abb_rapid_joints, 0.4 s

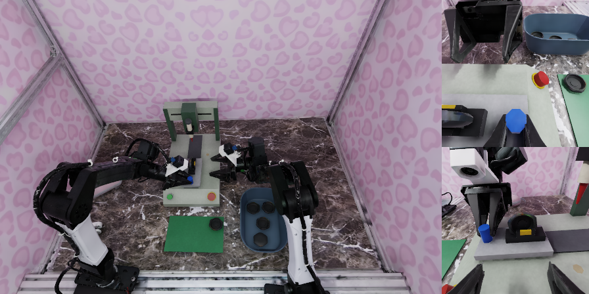R joints 18 128 73 27 -74 -25, 400 2 108, -7 99 -13, 100 7 -5, 67. L joints -11 103 56 -14 56 56, 338 91 96, 10 -87 -49, -99 -11 0, 19. Camera -123 -116 898, 62 10 -78, 12 -99 -3
T_ROB_R: MoveAbsJ [18.5,127.6,72.7,26.5,-73.6,-24.9], vmax, fine, tool0;
T_ROB_R: g_MoveTo 67.5;
T_ROB_L: MoveAbsJ [-11.4,102.6,56.1,-13.7,55.5,55.9], vmax, fine, tool0;
T_ROB_L: g_MoveTo 18.9;

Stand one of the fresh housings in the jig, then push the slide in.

T_ROB_R: MoveAbsJ [16.9,124.4,73.9,16.1,-76.0,-32.6], vmax, fine, tool0;
T_ROB_R: g_MoveTo 68.3;
T_ROB_L: MoveAbsJ [-8.8,112.6,70.5,-22.1,57.6,59.9], vmax, fine, tool0;
T_ROB_L: g_MoveTo 13.8;
